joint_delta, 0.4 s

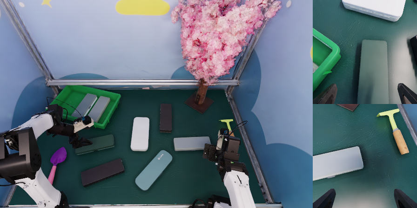R joints -11 49 26 -24 0 -2, 253 -357 101, 65 -14 -75, -20 -98 0, 92. L joints 12 103 67 -49 42 82, 343 265 86, 20 -64 -74, -95 -32 1, 92. Camera -132 -54 891, 65 -2 -76, -1 -100 2

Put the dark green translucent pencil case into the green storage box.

L509497481488531558500
